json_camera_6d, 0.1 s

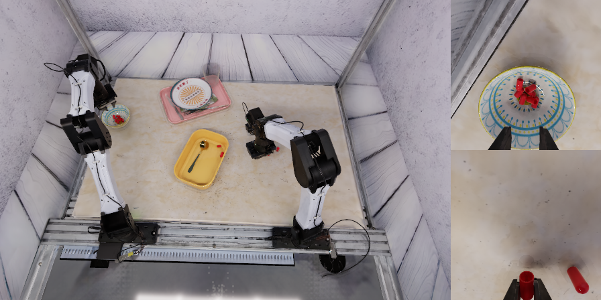R 137 20 1043, 0 41 91, 93 -34 15, 10. L -487 -183 1061, -5 34 94, 82 -53 24, 22. Camera 951, 1 -48 -87
{"right": {"position": [0.137, 0.020, 1.043], "rotation": [-0.378, -0.844, 0.380, 0.926, -0.345, 0.155], "gripper": 0.010}, "left": {"position": [-0.487, -0.183, 1.061], "rotation": [-0.576, -0.780, 0.245, 0.816, -0.528, 0.235], "gripper": 0.022}}

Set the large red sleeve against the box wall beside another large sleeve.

{"right": {"position": [0.130, 0.020, 1.054], "rotation": [-0.383, -0.849, 0.364, 0.923, -0.336, 0.187], "gripper": 0.006}, "left": {"position": [-0.487, -0.183, 1.061], "rotation": [-0.576, -0.781, 0.243, 0.816, -0.529, 0.234], "gripper": 0.023}}
